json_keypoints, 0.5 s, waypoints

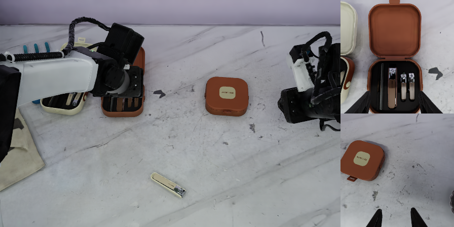R 368 -259 108, 61 16 -78, 25 -97 0, 38. L 447 127 73, 59 3 -81, 2 -100 -3, 65. Camera -119 -3 724, 59 1 -80, 1 -100 -1
{"right": {"points": [294.7, -278.2, 200.9, 360.4, -230.7, 107.8, 374.9, -287.1, 107.5]}, "left": {"points": [376.8, 122.7, 170.6, 448.0, 84.2, 72.3, 446.0, 169.5, 74.5]}}

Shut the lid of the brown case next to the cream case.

{"right": {"points": [294.9, -278.1, 200.9, 360.5, -230.3, 107.8, 375.2, -287.4, 107.5]}, "left": {"points": [390.5, 124.2, 176.8, 465.8, 83.1, 82.5, 464.2, 169.3, 83.1]}}
